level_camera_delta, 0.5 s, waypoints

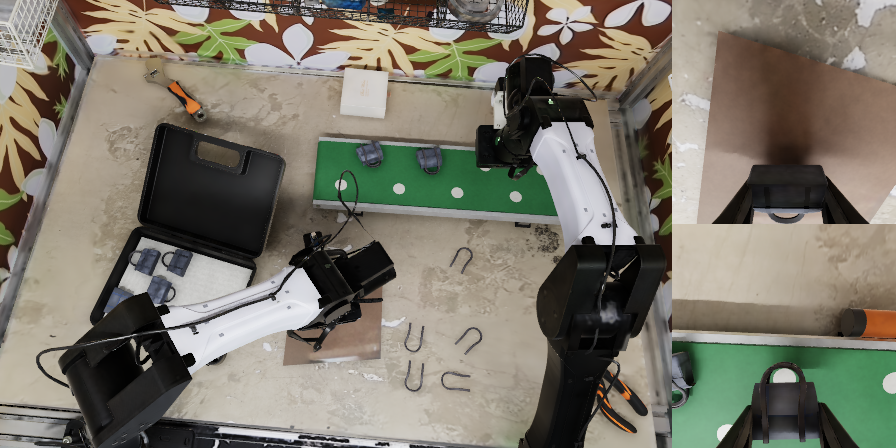R 293 784 444, 3 95 31, 100 -2 -2, 44. L -6 838 178, 0 99 10, 98 -2 19, 44. Camera 875, 1 93 37, 100 -1 0

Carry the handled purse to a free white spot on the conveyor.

R501528498496499502490 L498514498499502503489
